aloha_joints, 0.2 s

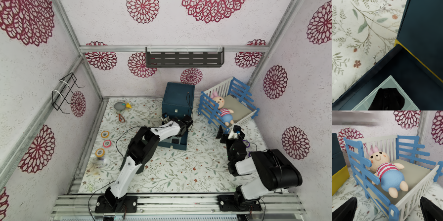R joints 6 90 9 78 15 2, 357 -311 143, 99 -15 -4, -15 -99 -1, 94. L joints -44 134 103 -49 -41 -75, 422 49 35, 56 37 -74, 57 -82 1, 6. Camera -116 62 882, 64 -1 -77, -1 -100 0
[-0.765, 2.342, 1.800, -0.851, -0.713, -1.311, 0.06, 0.100, 1.574, 0.164, 1.359, 0.263, 0.035, 1.00]

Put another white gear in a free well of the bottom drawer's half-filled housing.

[-0.771, 2.362, 1.821, -0.877, -0.731, -1.304, 0.00, 0.100, 1.574, 0.164, 1.359, 0.263, 0.035, 1.00]
